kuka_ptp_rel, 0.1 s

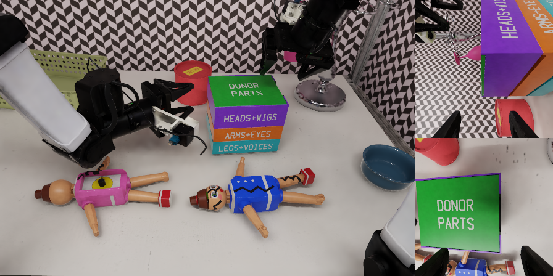R joints 12 96 94 -65 -7 11, 377 -205 202, 34 18 -92, 6 -98 -17, 81. L joints -33 112 41 70 23 91, 375 -13 136, 57 -82 -2, -2 2 -100, 51. Camera -157 -24 480, 76 -5 -65, -4 -100 3

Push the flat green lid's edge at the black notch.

R: PTP_REL {A1 -0.27, A2 0.52, A3 -0.67, A4 1.35, A5 -0.13, A6 -0.35}
R: GRIP(80.2)
L: PTP_REL {A1 -0.35, A2 0.40, A3 0.76, A4 -0.40, A5 -0.62, A6 0.01}
L: GRIP(49.8)
